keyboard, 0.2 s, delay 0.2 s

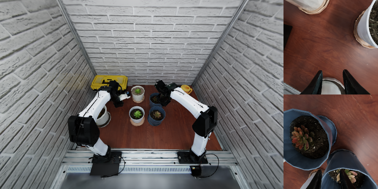R 172 634 422, 1 97 23, 67 17 -72, 33. L -172 636 415, 17 95 25, 50 13 -86, 32. Camera 802, 1 78 63, 100 -1 0

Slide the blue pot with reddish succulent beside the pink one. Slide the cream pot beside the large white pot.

R> f1 s1 L> d34 f1 w30 i1 e4 l4
